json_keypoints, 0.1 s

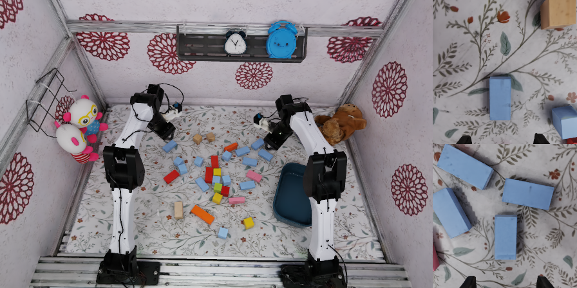R 473 -197 101, 14 20 -97, 79 -62 -1, 47. L 511 231 102, 18 -16 -97, -65 -76 0, 46. Camera -146 18 981, 57 1 -82, 2 -100 1
{"right": {"points": [455.7, -221.0, 216.9, 446.3, -176.6, 100.9, 499.0, -218.1, 100.2]}, "left": {"points": [489.1, 250.1, 218.8, 488.9, 205.6, 102.6, 532.4, 255.9, 102.2]}}

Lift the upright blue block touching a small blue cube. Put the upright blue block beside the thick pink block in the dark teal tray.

{"right": {"points": [456.1, -217.3, 184.8, 447.5, -173.0, 68.7, 499.7, -214.3, 68.2]}, "left": {"points": [490.4, 254.6, 186.9, 490.7, 210.4, 70.6, 533.9, 260.3, 70.4]}}
